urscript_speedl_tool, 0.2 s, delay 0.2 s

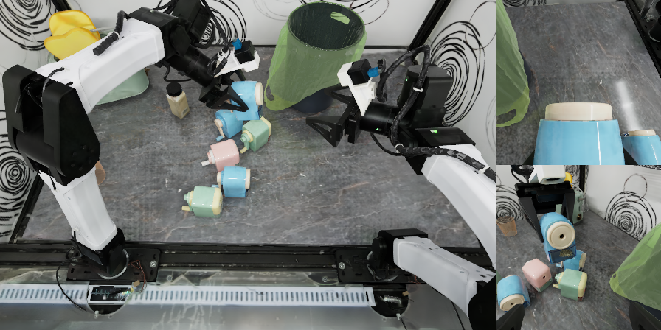R 154 469 405, -82 27 49, 52 1 86, 92. L -9 497 455, 77 63 -10, -13 -1 -99, 57. Camera 703, 0 87 49, 100 0 0

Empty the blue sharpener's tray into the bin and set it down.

speedl(in_tool([0.009, -0.017, 0.053, 0.18, -0.01, -0.04]), a=5) # right
rq_move(0) # right
speedl(in_tool([-0.005, -0.004, -0.002, 0.02, -0.01, -0.03]), a=5) # left
rq_move(145) # left
